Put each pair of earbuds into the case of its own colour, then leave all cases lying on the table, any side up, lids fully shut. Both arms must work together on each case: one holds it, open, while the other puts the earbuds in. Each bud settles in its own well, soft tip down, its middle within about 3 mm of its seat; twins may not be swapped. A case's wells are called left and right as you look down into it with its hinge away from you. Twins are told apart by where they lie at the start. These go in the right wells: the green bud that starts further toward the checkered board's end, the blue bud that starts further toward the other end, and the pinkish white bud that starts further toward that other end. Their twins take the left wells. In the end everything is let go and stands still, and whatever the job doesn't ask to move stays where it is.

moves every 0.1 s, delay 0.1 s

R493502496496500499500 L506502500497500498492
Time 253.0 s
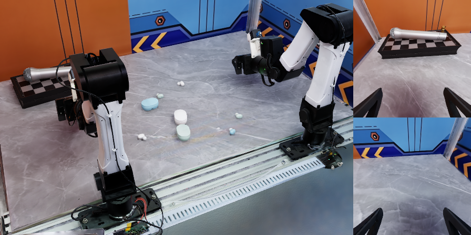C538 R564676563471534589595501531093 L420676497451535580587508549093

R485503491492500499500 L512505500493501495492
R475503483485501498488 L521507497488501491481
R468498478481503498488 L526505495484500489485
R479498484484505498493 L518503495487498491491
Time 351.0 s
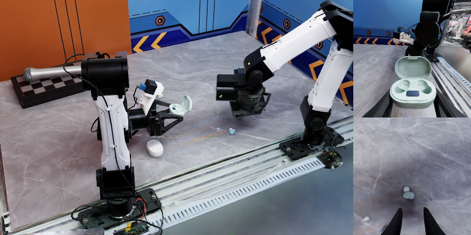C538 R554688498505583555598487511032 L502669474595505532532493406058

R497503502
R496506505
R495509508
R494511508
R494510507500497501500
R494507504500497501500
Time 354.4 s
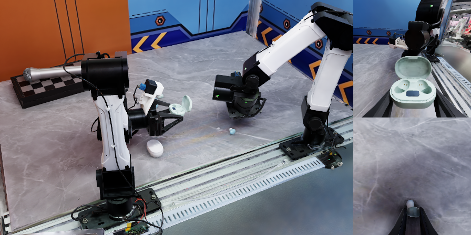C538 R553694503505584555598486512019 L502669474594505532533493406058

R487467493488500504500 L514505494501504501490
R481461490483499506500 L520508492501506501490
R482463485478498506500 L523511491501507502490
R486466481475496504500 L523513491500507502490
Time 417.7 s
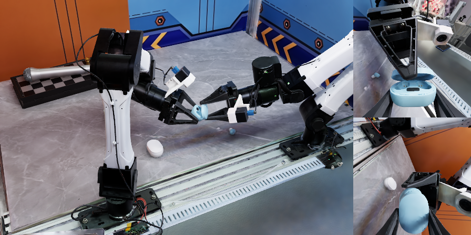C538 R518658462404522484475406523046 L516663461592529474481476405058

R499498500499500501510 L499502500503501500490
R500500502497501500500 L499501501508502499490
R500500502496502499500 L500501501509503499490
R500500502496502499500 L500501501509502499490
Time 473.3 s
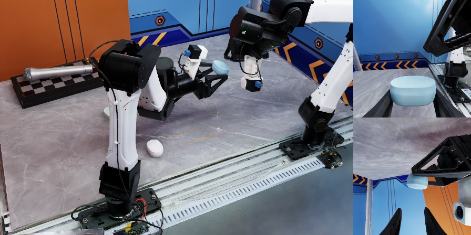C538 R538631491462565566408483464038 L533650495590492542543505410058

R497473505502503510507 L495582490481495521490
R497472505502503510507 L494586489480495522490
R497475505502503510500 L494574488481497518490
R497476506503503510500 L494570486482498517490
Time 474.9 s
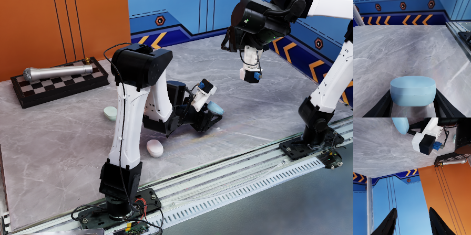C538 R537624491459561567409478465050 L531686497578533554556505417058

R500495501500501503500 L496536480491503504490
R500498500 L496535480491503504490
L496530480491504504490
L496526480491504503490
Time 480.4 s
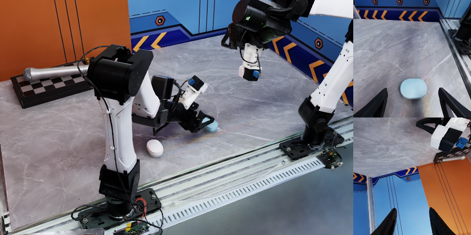C538 R537623492458560568409475466050 L522680488578540549553500415077

hold
hold
hold
hold
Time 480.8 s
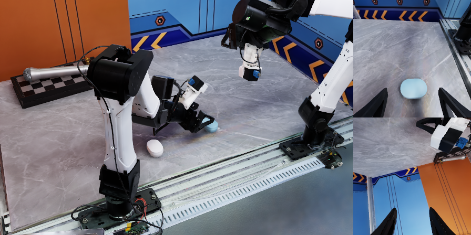C538 R537623492458560568409475466050 L522680488578540549553500415077

hold
hold
hold
hold
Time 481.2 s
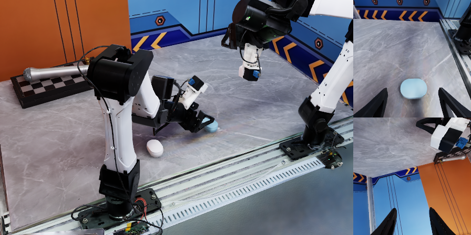C538 R537623492458560568409475466050 L522680488578540549553500415077

done
